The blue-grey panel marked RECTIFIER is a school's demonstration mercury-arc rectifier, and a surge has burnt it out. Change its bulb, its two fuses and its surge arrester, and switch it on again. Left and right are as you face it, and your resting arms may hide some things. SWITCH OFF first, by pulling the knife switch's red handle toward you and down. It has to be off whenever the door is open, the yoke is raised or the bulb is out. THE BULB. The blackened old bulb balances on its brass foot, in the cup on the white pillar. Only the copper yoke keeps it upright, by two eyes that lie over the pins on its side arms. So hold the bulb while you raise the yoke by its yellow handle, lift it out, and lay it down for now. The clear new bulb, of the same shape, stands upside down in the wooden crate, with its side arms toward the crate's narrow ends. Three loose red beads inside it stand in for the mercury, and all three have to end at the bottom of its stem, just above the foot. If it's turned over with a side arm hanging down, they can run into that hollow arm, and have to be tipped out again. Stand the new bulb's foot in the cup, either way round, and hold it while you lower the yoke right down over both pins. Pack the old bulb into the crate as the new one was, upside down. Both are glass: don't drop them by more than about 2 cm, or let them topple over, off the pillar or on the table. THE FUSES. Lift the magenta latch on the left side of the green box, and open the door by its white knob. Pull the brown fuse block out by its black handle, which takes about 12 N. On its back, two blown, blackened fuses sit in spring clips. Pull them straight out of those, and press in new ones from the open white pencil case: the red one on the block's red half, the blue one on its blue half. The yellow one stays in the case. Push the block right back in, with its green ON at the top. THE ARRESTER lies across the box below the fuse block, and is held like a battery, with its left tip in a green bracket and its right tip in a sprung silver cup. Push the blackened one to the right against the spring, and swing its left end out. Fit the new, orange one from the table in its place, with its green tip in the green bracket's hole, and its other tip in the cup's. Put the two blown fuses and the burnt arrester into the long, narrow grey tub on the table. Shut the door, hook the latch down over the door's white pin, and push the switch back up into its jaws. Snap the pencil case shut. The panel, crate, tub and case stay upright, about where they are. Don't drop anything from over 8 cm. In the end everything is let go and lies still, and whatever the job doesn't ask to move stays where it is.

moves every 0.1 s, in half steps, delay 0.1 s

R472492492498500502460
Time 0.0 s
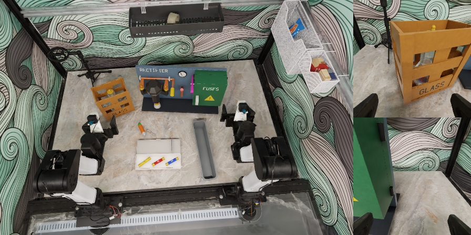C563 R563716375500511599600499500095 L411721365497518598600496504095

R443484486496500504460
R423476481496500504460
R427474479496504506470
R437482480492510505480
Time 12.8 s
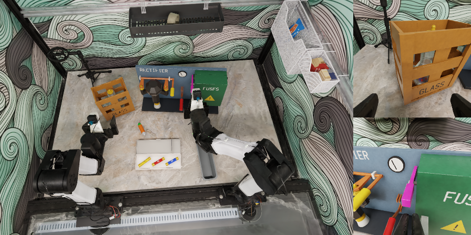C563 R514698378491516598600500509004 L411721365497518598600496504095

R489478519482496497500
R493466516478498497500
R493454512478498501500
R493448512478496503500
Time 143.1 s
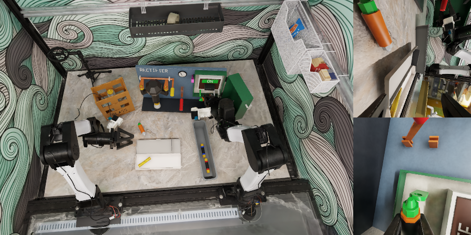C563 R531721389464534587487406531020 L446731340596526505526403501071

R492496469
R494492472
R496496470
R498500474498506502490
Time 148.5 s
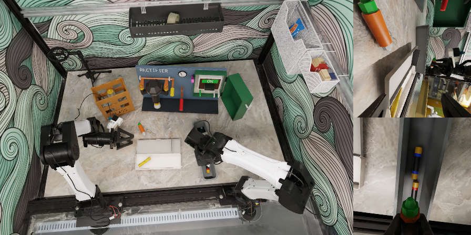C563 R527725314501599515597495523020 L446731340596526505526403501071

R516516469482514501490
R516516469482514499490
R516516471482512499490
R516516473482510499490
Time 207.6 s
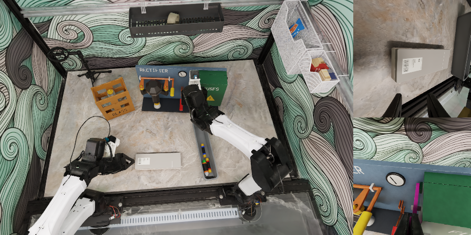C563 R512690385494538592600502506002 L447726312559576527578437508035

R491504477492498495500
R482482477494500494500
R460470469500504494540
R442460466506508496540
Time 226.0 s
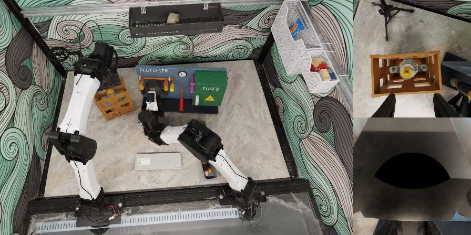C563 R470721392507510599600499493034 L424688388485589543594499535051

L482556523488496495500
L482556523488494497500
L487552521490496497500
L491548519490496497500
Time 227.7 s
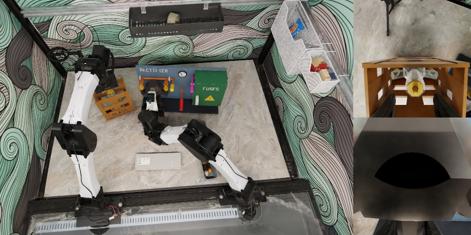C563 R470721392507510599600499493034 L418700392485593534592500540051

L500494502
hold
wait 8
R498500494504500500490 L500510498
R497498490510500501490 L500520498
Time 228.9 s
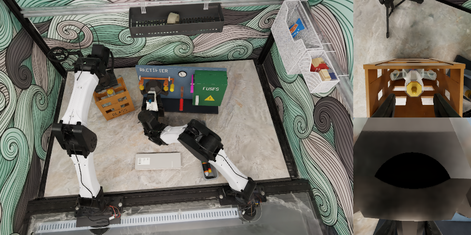C563 R470721392507510599600499493034 L418699392485593535592499540051

R499498488514500501490 L500528500498502500500
R503498488516502501490 L500524500
R501496488518502501490 L502512504
R501496486518502499490 L502508504
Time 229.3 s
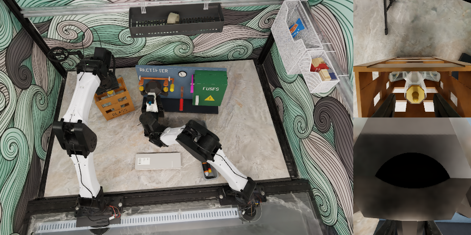C563 R470721391507504600600499493034 L418705392485594532592501539051

R503492488516500499490 L502504502506502498500
R503488488516500499490 L502500500506502498500
R503480488512500501490 L500496500508500499500
R503474490508500503490 L500492500508500499500
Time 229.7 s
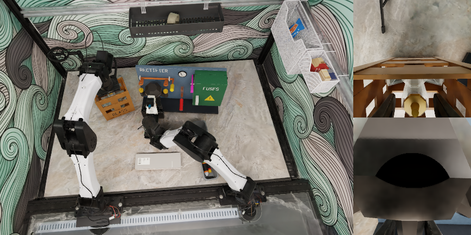C563 R470721390507497600600498493034 L418710393486594530592502539051

R503468486 L500490500510500499500
R501462482504500504490 L500486500510500499500
R502460470500500506490 L500486498510500499500
R499458460496500504490 L502486498510500499500
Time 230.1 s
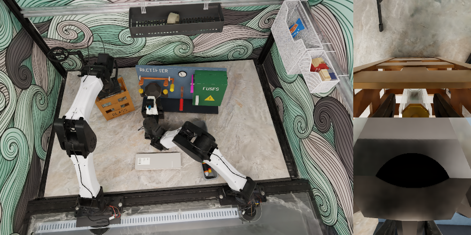C563 R470721390506496600600498494034 L418714393486594530592502539051

R499454448492502505490 L500480498510500499500
R496458442490504505490 L502476498508500501500
R498458444489504507490 L502476496508500501500
R503448456493504512490 L500476494506500500500
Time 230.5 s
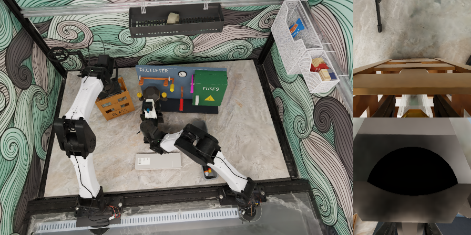C563 R469721383505502600600494495034 L418715393486594531592501539051

R510440467495506514490 L500476494506500500500
R511440479499506516490 L500474494506500500500
R509442479501506516490 L500476494506500500500
R507448478501506514490 L500482496
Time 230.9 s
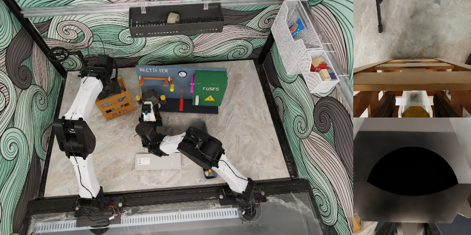C563 R469719378505508600600493495034 L418714393486594532592500539051

R508448476501506514490 L502492498
R508442474501504516490
R510438475501506516490 L502506502
R509438479503506516490 L498506502
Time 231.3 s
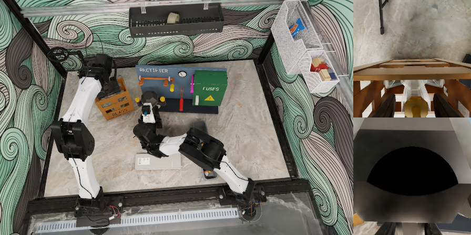C563 R468720375505511599600492496034 L418711392486593534592499539051

R509442485505506516490 L498504502
R511446491505506514490 L498504502
R511448493507506514490 L500504502
R510444495507506514490 L500504502
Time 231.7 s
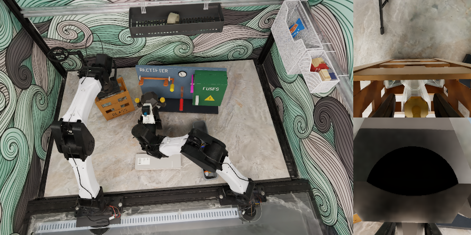C563 R468719374505513599600492496034 L418711392486593534592499539051

R508442495509506517490 L500504502
R508446495509506517490 L500504502
R504462496507504513490 L500504502
R502484498504502506490 L500504502
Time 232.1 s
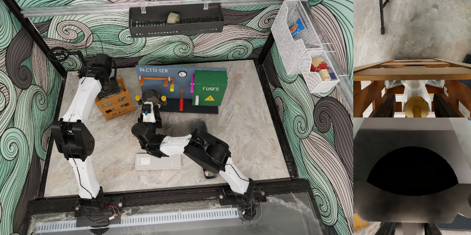C563 R469713373507511599600497493034 L418711392486593534592500539051

L500504502
R498506500 L500504502
R498506500 L500504502
R498506500 L500504502
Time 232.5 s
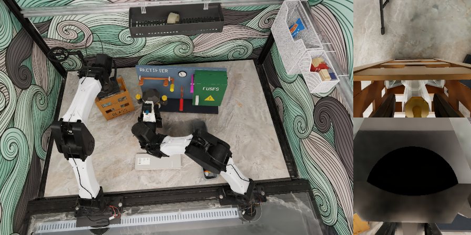C563 R470711373508510599600499492034 L418711392486593534592500539051

R498506500
R498506500
R498506500
R498506500
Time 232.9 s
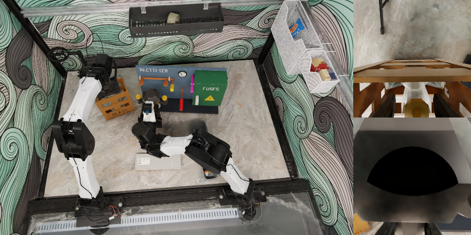C563 R470711373507510599600500493034 L418712393486593534592500539051

R498506500
R498506500
R498506500
R517492483500500502490 L502500498500500500492
R538478464500502504490 L500500498500500500492
R545466459500504506490 L500500498500500500484
R549438455503506512490 L500500498500500500484
R555428454505508516490 L500500498500500500484
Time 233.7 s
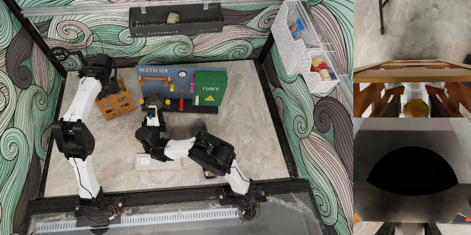C563 R474712368507511599600498494034 L418712393486593534592500539036

R557444458503510510490 L500500498500500500484
R559452456501510508490 L500500498500500500492
R561458454502510506490 L500500498500500500492
R559464456500510504490 L500500498500500500492
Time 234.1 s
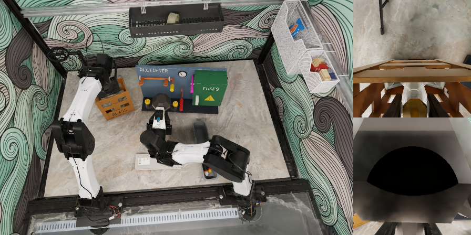C563 R481703361508510599599506492034 L418712393486593534592500539034

R561458454500510504490
R563458452500510504490
R561466456500510502490
R567468454500512502490 L502492498
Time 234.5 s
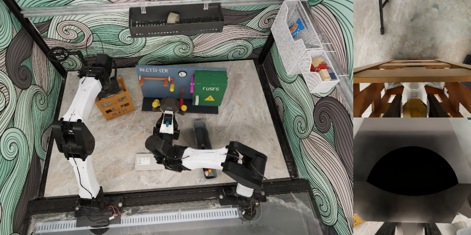C563 R489696353509510599599511490034 L418712393486593534592500539034

R571472455498512500490 L504484498
R565480462496510496490 L504482498
R574486465492508495490 L504470496
R584498468486508493490 L504460498
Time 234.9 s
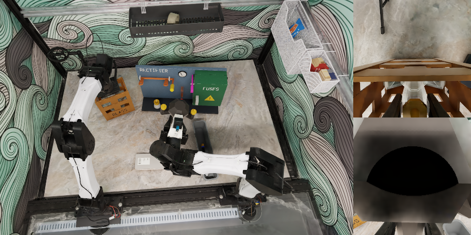C563 R496690346510511599598517489034 L418711392485593534592500539034

R598514472479506491490 L506450498504500500490
R604526479473502490490 L508444497506500500490
R603544491465498488490 L508442495510500501490
R602558499459494485490 L509438493512500503490
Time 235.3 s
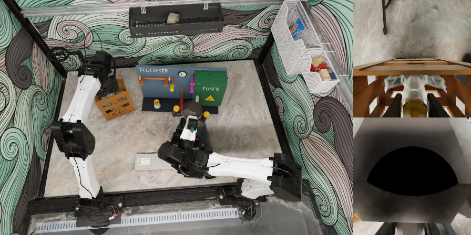C563 R508689342510519598597519487034 L418708392485593533592501539034

R574550501465496484490 L509442493512500503490
R566552498463492486490 L509430491514500501490
R566554498461490485490 L507418488516500501490
R558548498467492486490 L507418488516498501490
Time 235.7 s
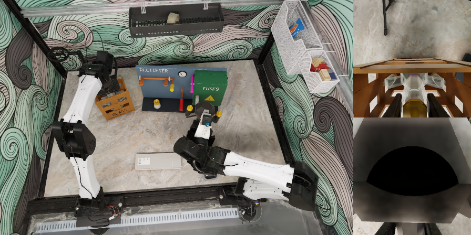C563 R520695343508535593598516486034 L419707392483593534592503539034

R566546498467490486490 L507406486520498501490
R566550498463486488490 L509398483522500501490
R556544496467488488490 L507404484522500499490
R558544496465486488490 L507400484522500499490
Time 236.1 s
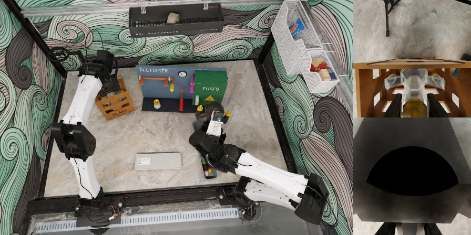C563 R532700344507548587598513484034 L419704391482592536592503539034

R555548494461482487490 L507400484522498501490
R548546495467484488490 L507410486520498501490
R555546492465482490490 L507404486522498501490
R553550491460478491490 L507394482524500502490
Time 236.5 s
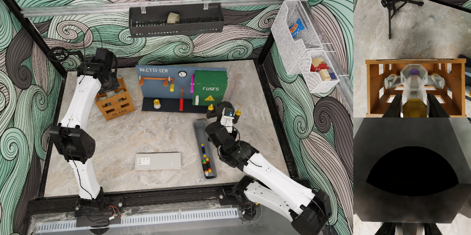C563 R541705345506560579598510485034 L420699390480590539592504539034

R545542491466482492490 L505398484524500502490
R543544491464480494490 L505390482526498502490
R537546490460474497490 L505386480528498502490
R548550495454480497490 L505380480528498504490
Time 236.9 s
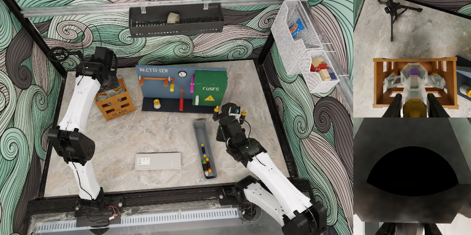C563 R551711345505572569599506487034 L420693389479588542592504538034

R542548497452480499490 L505376478530498504490
R522534503454476501490 L503374478532498504490
R516526507456478503490 L502376476532498504490
R513524509456482503490 L500376476532498504490
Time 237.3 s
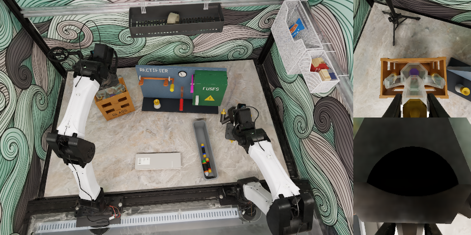C563 R560720346504587549599502488034 L422685388477585548592504538034

R512526505456486503490 L501376478532498504490
R512526503454488503490 L501376478532498504490
R514528499454492503490 L500376476532498506490
R516530497456494503490 L495396480530496504490
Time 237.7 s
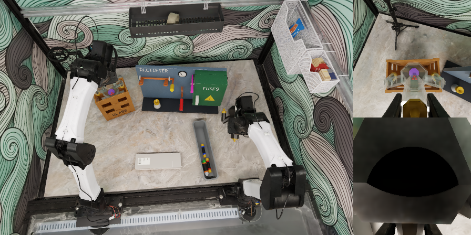C563 R563725349503596529600499492034 L423676386475581553593504537034

R514534493458494503490 L491416483526496502490
R511540487466494504490 L489430489522496501490
R505542484474494504490 L488436493520496501490
R501542482482496505490 L490438495520496501490
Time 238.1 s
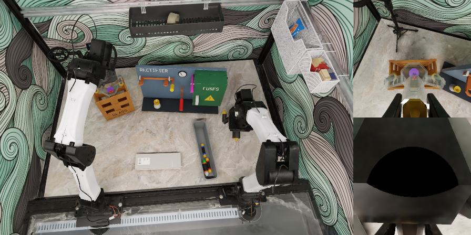C563 R566731351504599513600497493034 L424672384475580555593504537034

R499540484488496505490 L490436497522496499490
R499534484490498505490 L492444499522496499490
R499532484490498505490 L494456500516496499490
R499528486492498505490 L498468504514498499490
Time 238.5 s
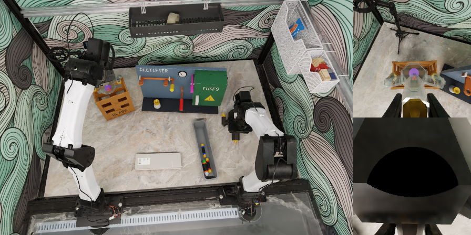C563 R566736351504599510600497494034 L422667383473577558592503538034

R499528484492498505490 L501486508508498499490
R497522482490498505490 L504502506
R497522484490498505490 L506508506
R497522484490498505490 L506510504
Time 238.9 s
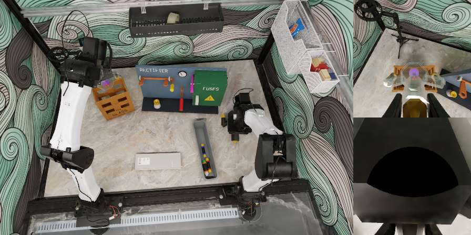C563 R566739351504599511600497494034 L422663383473573562592501539034

R497526482490498505490 L504510504
R497524480488498505490 L502510504
R497518482490498505490 L502510504
R497514482490498505490 L500510502
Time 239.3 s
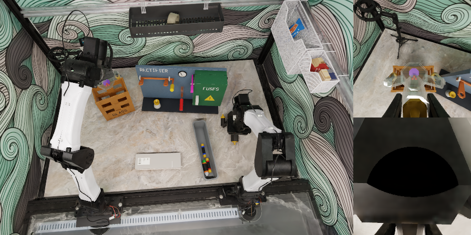C563 R566741351504599511600497494034 L422662384473573563592500539034

R497510480490498505490 L500508502
R497510480490498505490 L500508502
R497510480490498505490 L500508502
R497510480490498503490 L500508502
